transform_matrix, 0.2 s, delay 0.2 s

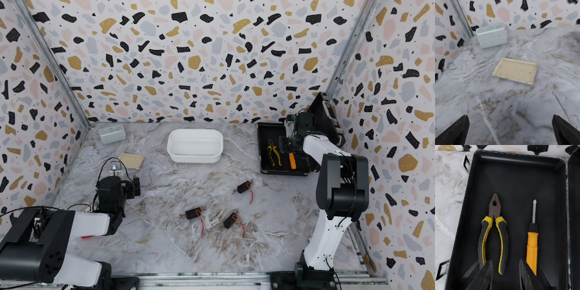R 495 -337 112, 60 1 -80, 3 -100 1, 28. L 354 315 88, 89 21 -41, 17 -98 -13, 94. Camera -145 -12 855, 66 -4 -75, -3 -100 3
right matrix: 0.802 0.026 0.596 0.495 0.027 -1.000 0.008 -0.337 0.596 0.010 -0.803 0.112; gripper: 0.028
left matrix: 0.429 0.169 0.888 0.354 -0.042 -0.978 0.206 0.315 0.902 -0.125 -0.412 0.088; gripper: 0.094

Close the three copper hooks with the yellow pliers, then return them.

right matrix: 0.831 0.020 0.556 0.491 0.019 -1.000 0.008 -0.332 0.556 0.004 -0.831 0.084; gripper: 0.029
left matrix: 0.428 0.169 0.888 0.354 -0.042 -0.978 0.206 0.315 0.903 -0.125 -0.412 0.088
